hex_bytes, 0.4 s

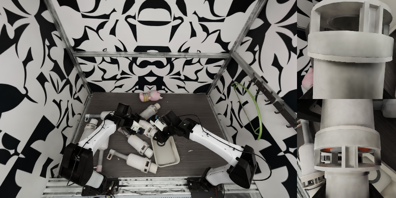R 79 721 330, -50 85 17, 60 20 78, 51. L -19 733 406, 73 65 21, -38 65 -66, 72. Camera 900, 3 76 65, 100 -4 0

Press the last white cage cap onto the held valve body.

82780080480081080516E81B7FF80580181580457D
